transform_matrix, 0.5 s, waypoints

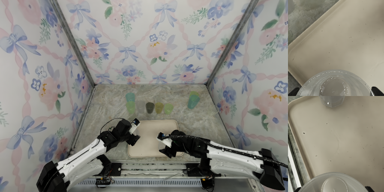R 115 -55 102, 24 60 -76, 92 -40 -2, 71. L 195 128 103, 47 -45 -76, -70 -72 -1, 83. Camera -123 58 873, 64 1 -77, 1 -100 0
right matrix: 0.317 0.917 0.241 0.115 0.691 -0.397 0.604 -0.055 0.650 -0.025 -0.760 0.102; gripper: 0.071
left matrix: 0.544 -0.696 0.468 0.195 -0.535 -0.718 -0.445 0.128 0.646 -0.008 -0.763 0.103; gripper: 0.083

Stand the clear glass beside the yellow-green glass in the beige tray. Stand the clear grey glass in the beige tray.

right matrix: 0.323 0.900 0.292 0.125 0.670 -0.436 0.601 -0.054 0.668 0.001 -0.744 0.084; gripper: 0.030
left matrix: 0.537 -0.689 0.488 0.201 -0.513 -0.725 -0.460 0.122 0.670 -0.003 -0.742 0.094; gripper: 0.042
